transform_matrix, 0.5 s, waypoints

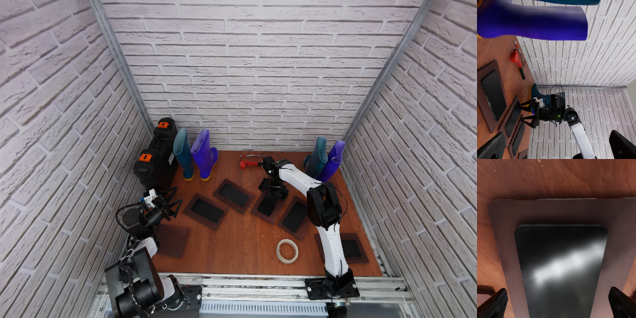R 413 -136 40, 1 0 -100, -56 -83 -1, 93. L 337 305 213, 77 -64 -1, 3 1 100, 93. Camera -78 74 936, 64 -4 -77, -6 -100 1
right matrix: 0.828 -0.561 0.006 0.413 -0.561 -0.828 0.002 -0.136 0.004 -0.005 -1.000 0.040; gripper: 0.093
left matrix: 0.643 0.027 0.766 0.337 0.766 0.012 -0.643 0.305 -0.027 1.000 -0.013 0.213; gripper: 0.093

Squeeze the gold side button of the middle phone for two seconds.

right matrix: 0.830 -0.558 0.001 0.412 -0.558 -0.830 0.004 -0.138 -0.002 -0.004 -1.000 0.022; gripper: 0.094
left matrix: 0.643 0.029 0.765 0.337 0.766 -0.001 -0.643 0.305 -0.018 1.000 -0.022 0.213; gripper: 0.094
